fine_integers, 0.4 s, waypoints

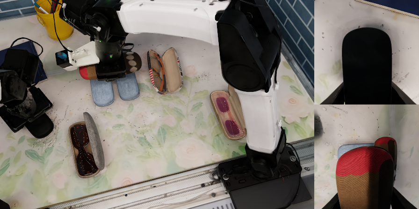R 326 8 135, 30 14 -94, 95 -2 30, 62. L 297 243 28, 28 17 -94, 49 -87 0, 62. Camera -143 -11 694, 50 -12 -86, -25 -97 -1
32551,841,13469,21138,21082,4847,6245,29749,24307,2756,-29137,-7643,-4912,6205

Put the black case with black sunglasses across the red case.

32418,1479,10885,20710,21425,4520,4523,29748,24306,2763,-29137,-7641,-4906,4488
